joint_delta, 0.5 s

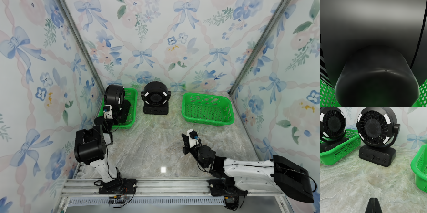R joints 63 65 15 39 34 6, 231 -60 182, 86 47 -17, 48 -88 -2, 0. L joints 20 101 31 60 23 5, 433 393 140, 99 -5 -16, -6 -100 -1, 35. Camera -114 76 882, 63 0 -78, 0 -100 0

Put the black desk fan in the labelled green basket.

L506565455635503493466
